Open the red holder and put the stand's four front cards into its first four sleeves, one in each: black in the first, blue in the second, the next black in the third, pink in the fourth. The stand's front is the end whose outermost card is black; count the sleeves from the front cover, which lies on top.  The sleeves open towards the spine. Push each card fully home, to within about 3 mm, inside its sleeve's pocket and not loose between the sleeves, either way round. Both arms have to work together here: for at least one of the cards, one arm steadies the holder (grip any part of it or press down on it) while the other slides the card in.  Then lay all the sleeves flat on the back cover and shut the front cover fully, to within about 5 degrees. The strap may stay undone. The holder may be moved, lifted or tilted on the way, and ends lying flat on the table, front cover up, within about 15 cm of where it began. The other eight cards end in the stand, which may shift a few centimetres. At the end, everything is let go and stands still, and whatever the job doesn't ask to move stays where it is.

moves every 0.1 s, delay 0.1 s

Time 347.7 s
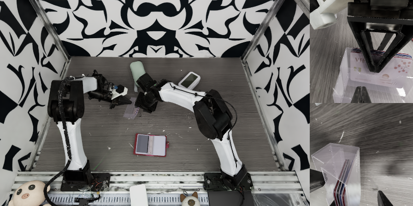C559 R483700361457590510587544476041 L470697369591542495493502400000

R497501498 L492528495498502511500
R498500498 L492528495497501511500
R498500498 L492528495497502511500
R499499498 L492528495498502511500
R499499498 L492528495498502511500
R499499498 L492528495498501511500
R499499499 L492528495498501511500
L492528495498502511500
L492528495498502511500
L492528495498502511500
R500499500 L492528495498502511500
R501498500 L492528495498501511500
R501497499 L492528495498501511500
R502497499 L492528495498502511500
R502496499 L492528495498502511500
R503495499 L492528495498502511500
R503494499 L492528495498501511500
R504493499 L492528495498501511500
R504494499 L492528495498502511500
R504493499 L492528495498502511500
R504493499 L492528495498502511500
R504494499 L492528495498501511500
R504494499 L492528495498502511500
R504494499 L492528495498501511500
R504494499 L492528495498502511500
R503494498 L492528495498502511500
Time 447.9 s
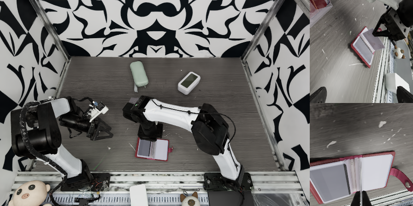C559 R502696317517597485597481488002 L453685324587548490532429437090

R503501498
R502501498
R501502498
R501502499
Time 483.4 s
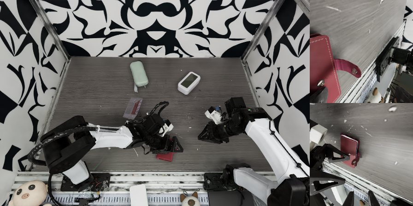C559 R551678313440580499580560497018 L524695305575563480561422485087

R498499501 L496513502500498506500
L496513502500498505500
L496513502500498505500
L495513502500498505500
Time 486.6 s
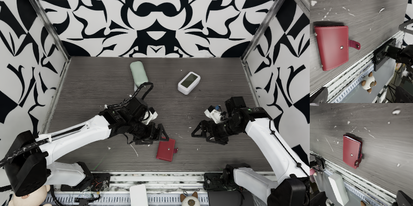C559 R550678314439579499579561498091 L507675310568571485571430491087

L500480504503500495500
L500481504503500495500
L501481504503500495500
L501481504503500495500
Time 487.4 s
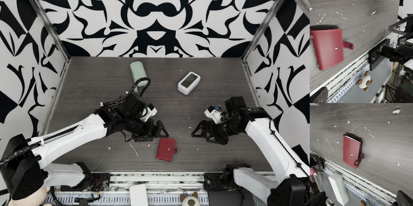C559 R550678314439579499579561498091 L506669312571569487568428489087

hold
hold
hold
hold
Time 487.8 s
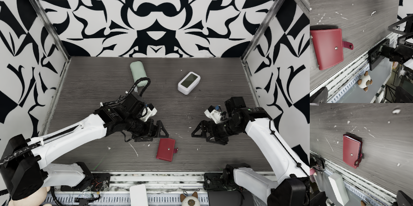C559 R550678314439579499579561498091 L506669312571569487568427489087

hold
hold
hold
hold
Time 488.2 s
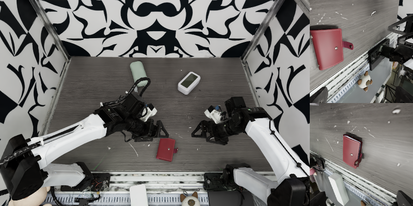C559 R550678314439579499579561498091 L506669312571569487568427489087

hold
hold
hold
hold
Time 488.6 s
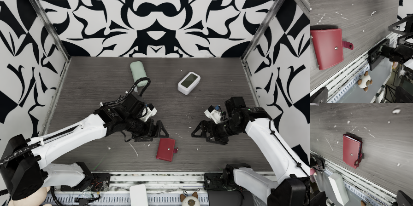C559 R550678314439579499579561498091 L506669312571569487568427489087

done
